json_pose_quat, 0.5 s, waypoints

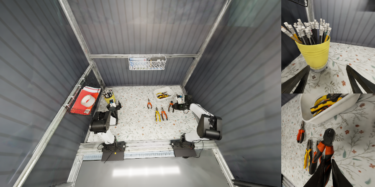R 333 -296 98, 45 39 -81, 4 -91 -41, 15. L 401 344 117, 96 21 -16, 22 -97 4, 89. Camera -119 76 884, 64 -2 -77, -4 -100 0
{"right": {"position": [0.333, -0.296, 0.098], "rotation": [0.210, -0.950, 0.028, -0.229], "gripper": 0.015}, "left": {"position": [0.401, 0.344, 0.117], "rotation": [0.059, -0.754, -0.097, -0.647], "gripper": 0.089}}

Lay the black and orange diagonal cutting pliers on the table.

{"right": {"position": [0.297, -0.285, 0.049], "rotation": [0.266, -0.943, -0.104, -0.169], "gripper": 0.000}}
